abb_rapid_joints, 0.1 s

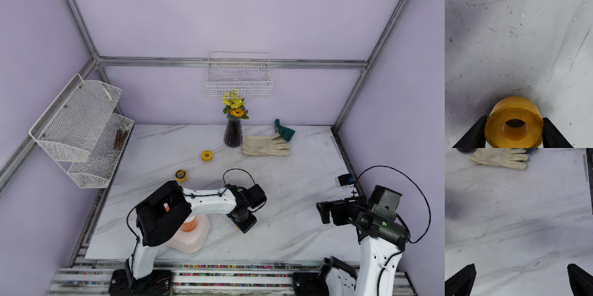R joints -31 39 43 -55 -27 -31, 207 -333 191, 69 12 -71, 17 -99 0, 95. L joints -59 115 76 -39 -3 -11, 213 -41 22, 13 -15 -98, -75 -66 0, 54. Camera -139 36 880, 65 0 -76, 1 -100 0
T_ROB_R: MoveAbsJ [-31.1,39.3,42.6,-55.4,-27.3,-31.2], vmax, fine, tool0;
T_ROB_R: g_MoveTo 95.3;
T_ROB_L: MoveAbsJ [-59.1,114.6,75.6,-39.3,-2.7,-10.7], vmax, fine, tool0;
T_ROB_L: g_MoveTo 54.1;

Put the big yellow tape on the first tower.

T_ROB_R: g_MoveTo 95.6;
T_ROB_L: MoveAbsJ [-59.1,113.6,76.9,-41.4,-2.7,-10.7], vmax, fine, tool0;
T_ROB_L: g_MoveTo 42.7;
